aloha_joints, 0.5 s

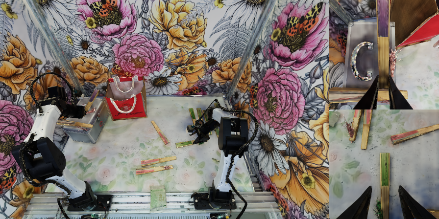R joints -5 117 79 -67 -36 -111, 327 -237 58, -13 60 -79, 98 20 -1, 57. L joints 19 98 90 -53 15 24, 413 398 210, 54 -9 -84, -16 -99 1, 19. Camera -134 -59 878, 65 -1 -76, -1 -100 0
[0.339, 1.705, 1.573, -0.924, 0.255, 0.411, 0.21, -0.091, 2.034, 1.383, -1.163, -0.629, -1.944, 0.61]

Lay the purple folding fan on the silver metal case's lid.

[0.339, 1.705, 1.573, -0.924, 0.253, 0.411, 0.15, -0.025, 2.036, 1.272, -1.000, -0.644, -1.862, 0.62]
